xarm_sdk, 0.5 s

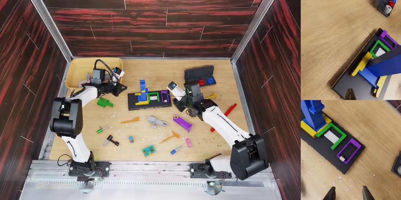R 340 -134 155, 59 38 -71, 69 -70 19, 33. L 434 149 105, 40 -70 -60, -65 -67 34, 0. Camera -137 -15 981, 49 2 -87, 2 -100 -1
right.set_servo_cartesian([339.8, -133.9, 155.1, 164.8, -42.4, 55.0])
right.set_gripper_position(299)
left.set_servo_cartesian([433.8, 149.1, 104.9, 149.9, -46.6, -21.3])
left.set_gripper_position(0)

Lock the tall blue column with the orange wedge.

right.set_servo_cartesian([311.7, -56.7, 125.2, 169.3, -28.3, 74.5])
right.set_gripper_position(288)
left.set_servo_cartesian([432.6, 150.1, 103.8, 149.7, -46.3, -21.1])
